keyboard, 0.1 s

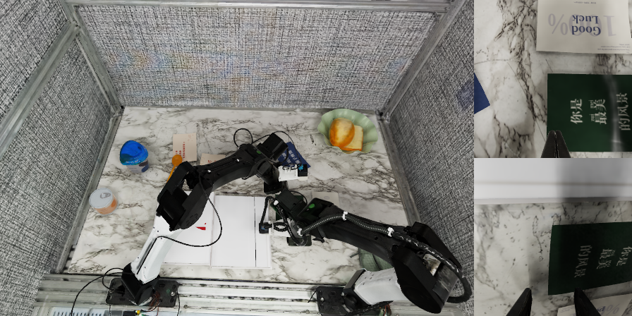R 182 886 316, 2 97 23, 1 -23 97, 38. L 164 872 461, 57 82 -5, -4 -3 -100, 0. Camera 933, 0 83 56, 100 0 0

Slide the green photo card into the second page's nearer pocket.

R> f1 z2 L> f3
